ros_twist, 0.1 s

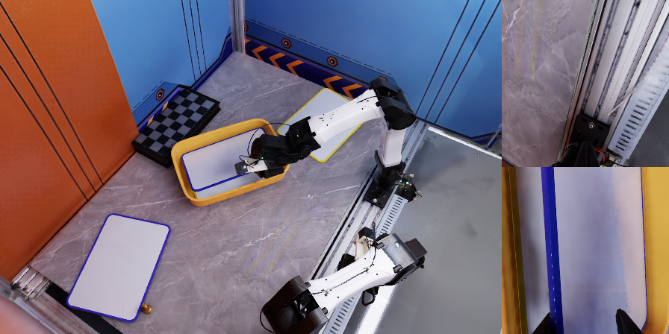R 360 -78 106, 62 -3 -78, 66 -51 55, 43. L -23 127 154, 41 -4 -91, -88 -27 -38, 0. Camera -39 547 1175, 31 -47 -83, -84 -54 -1

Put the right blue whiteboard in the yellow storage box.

right_twist: {linear: {x: -0.035, y: 0.020, z: 0.115}, angular: {x: -0.05, y: 0.01, z: -0.03}}
right_gripper: {position: 0.044}
left_twist: {linear: {x: 0.000, y: 0.000, z: 0.000}, angular: {x: 0.00, y: 0.00, z: 0.00}}
left_gripper: {position: 0.000}
